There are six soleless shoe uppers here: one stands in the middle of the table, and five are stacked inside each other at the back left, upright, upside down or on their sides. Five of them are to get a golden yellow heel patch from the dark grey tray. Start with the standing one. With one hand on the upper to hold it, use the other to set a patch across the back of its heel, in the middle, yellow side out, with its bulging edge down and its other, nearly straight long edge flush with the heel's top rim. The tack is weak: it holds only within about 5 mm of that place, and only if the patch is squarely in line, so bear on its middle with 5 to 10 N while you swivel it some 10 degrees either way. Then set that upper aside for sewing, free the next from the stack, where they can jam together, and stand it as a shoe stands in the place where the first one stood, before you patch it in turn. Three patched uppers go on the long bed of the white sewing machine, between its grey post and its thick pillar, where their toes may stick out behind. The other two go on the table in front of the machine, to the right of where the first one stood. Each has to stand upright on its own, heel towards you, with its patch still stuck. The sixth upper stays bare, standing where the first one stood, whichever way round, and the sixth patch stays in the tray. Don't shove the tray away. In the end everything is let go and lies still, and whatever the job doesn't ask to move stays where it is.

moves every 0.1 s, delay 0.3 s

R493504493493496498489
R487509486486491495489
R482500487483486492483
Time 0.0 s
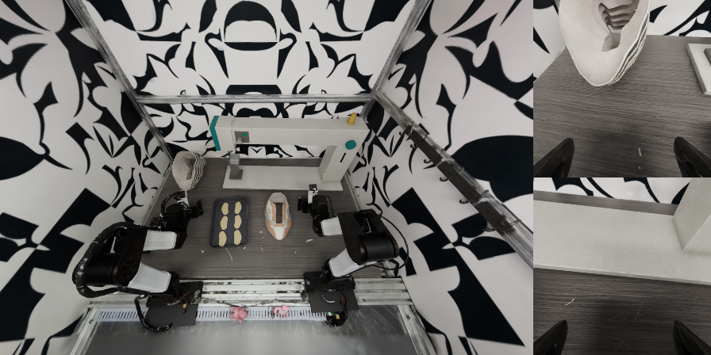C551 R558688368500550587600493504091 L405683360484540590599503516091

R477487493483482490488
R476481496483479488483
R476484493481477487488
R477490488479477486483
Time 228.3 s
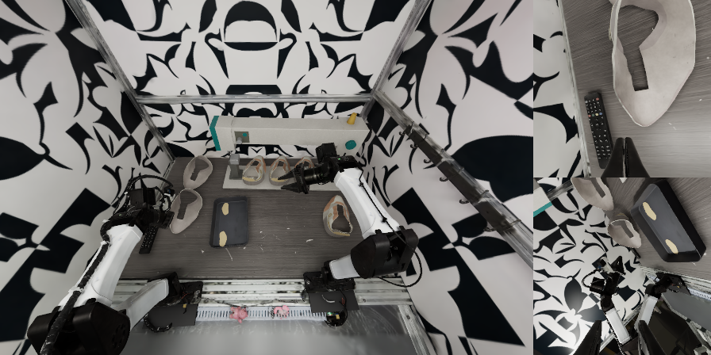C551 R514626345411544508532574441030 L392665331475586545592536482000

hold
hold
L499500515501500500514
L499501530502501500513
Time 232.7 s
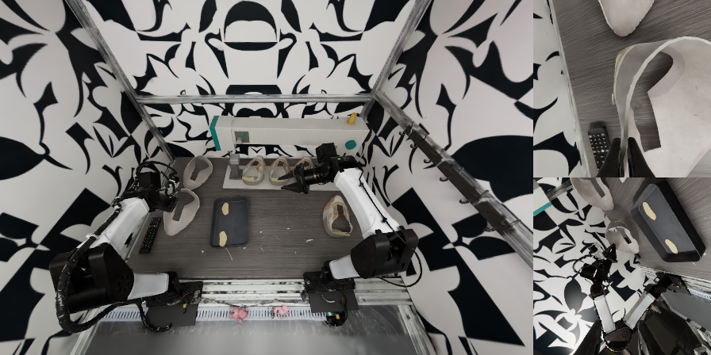C551 R514626344411544508532574440030 L389669349479588543592532479006

L499491503503500501495
L500497501
hold
hold
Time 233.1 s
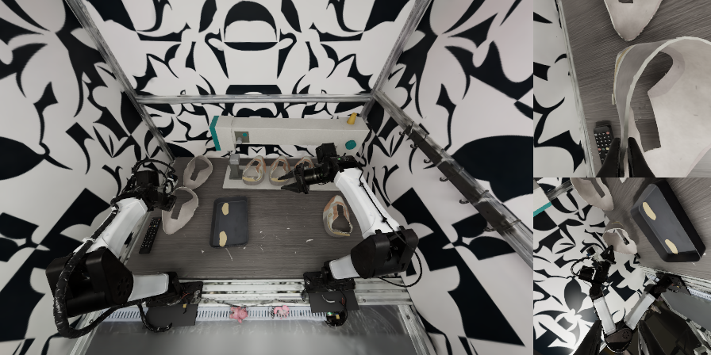C551 R514626344411545508532574440030 L388665350478586546592534480006

hold
L514493501506505498495
L527485501511509496495
L528485501512510496495
L535485500515514495495
L538487498516516494495
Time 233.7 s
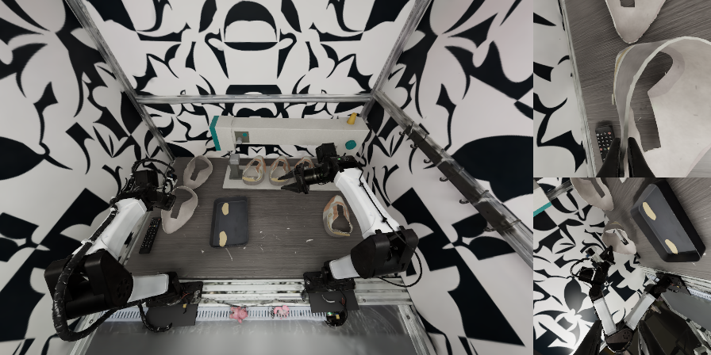C551 R514626344411545508532574440030 L389663350478585548592535480006

L531494499512514495495
L534488500515515495495
L537485502517517495495
L544483499520520495495
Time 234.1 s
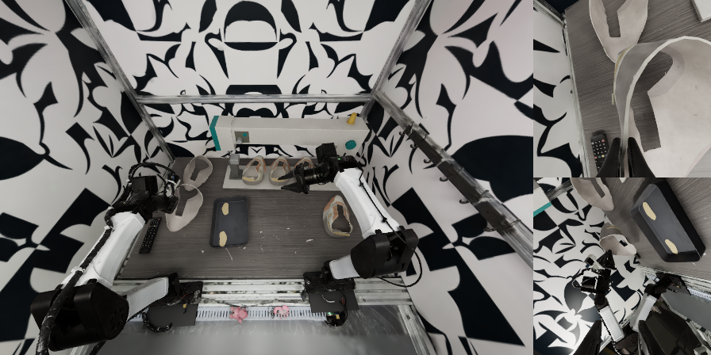C551 R514626344411545508532574440030 L398657347486577562590536475006

L547477498522522495495
L547474500524522494495
L547473500524522494495
L548473500524521494495
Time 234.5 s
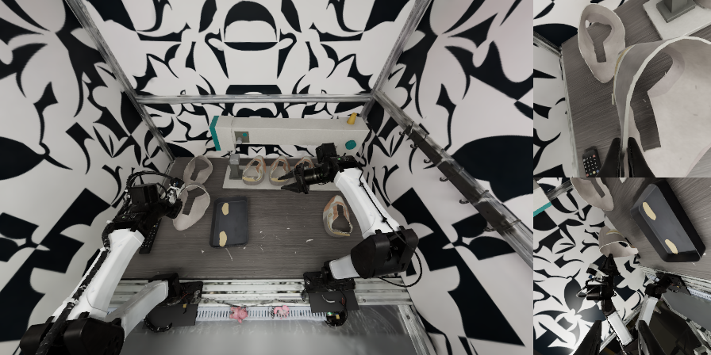C551 R514626344411545508532574440030 L408652344499567574587537468006

L548472500524521495495
L535478502518516496495
L533477501519515495495
L536475500520516495495
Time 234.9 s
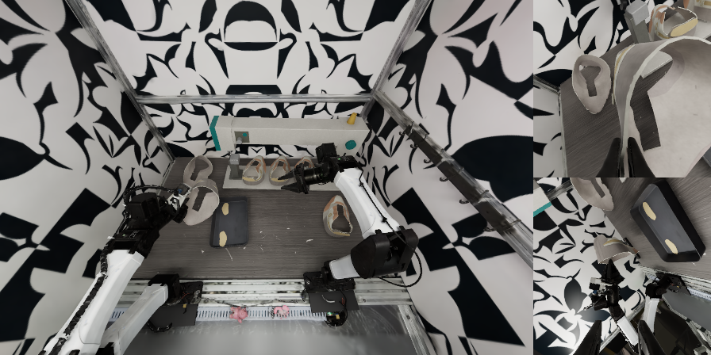C551 R514626344411545508532574440030 L421645341518549585582541459006

L531481499517514496495
L534475498518515495495
L535471497521516495495
L530477497517513495495
